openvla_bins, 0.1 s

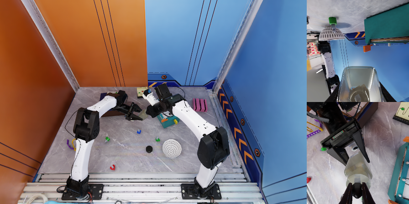R -27 57 836, -56 27 78, 67 -40 62, 15. L -73 86 906, 93 38 2, 30 -78 55, 45. Camera 879, 0 -65 -76

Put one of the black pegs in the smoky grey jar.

128 128 128 128 128 128 0 128 128 128 128 129 128 95
